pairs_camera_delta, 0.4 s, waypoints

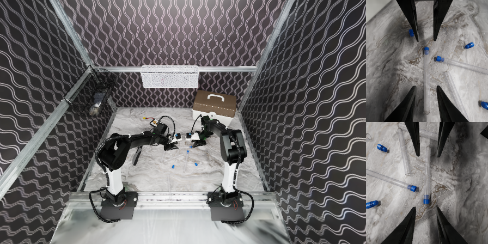R 76 157 955, -55 59 59, -15 -77 62, 37. L -48 168 945, 70 39 60, 11 77 -63, 38. Camera 891, 0 -63 -78

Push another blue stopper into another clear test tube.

R: position x=+11 y=-11 z=+3 rotation rx=+0.0 ry=-0.8 rz=-2.7 grip=+1 | L: position x=-8 y=+3 z=-18 rotation rx=+0.0 ry=-1.5 rz=-2.1 grip=-1
